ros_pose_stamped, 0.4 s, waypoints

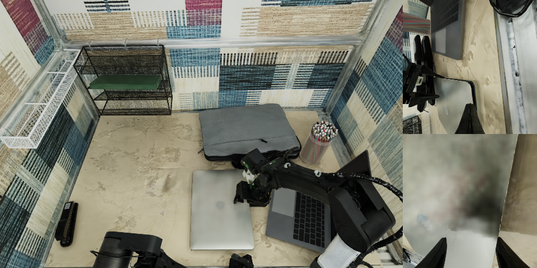R 247 -96 39, -1 35 -94, -5 -94 -34, 57. L 58 -85 52, 67 -46 -58, -60 12 -79, 0. Camera -124 40 876, 64 1 -77, -1 -100 -3
right_pose: {position: {x: 0.2475, y: -0.0959, z: 0.0387}, orientation: {x: -0.984, y: 0.022, z: 0.009, w: 0.175}}
right_gripper: {position: 0.0567}
left_pose: {position: {x: 0.0584, y: -0.0852, z: 0.0524}, orientation: {x: -0.509, y: 0.729, z: -0.427, w: 0.163}}
left_gripper: {position: 0.0000}

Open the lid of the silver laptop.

right_pose: {position: {x: 0.2481, y: -0.0842, z: 0.0967}, orientation: {x: -0.970, y: 0.020, z: 0.006, w: 0.242}}
right_gripper: {position: 0.0562}
left_pose: {position: {x: 0.0583, y: -0.0847, z: 0.0518}, orientation: {x: -0.509, y: 0.728, z: -0.427, w: 0.166}}
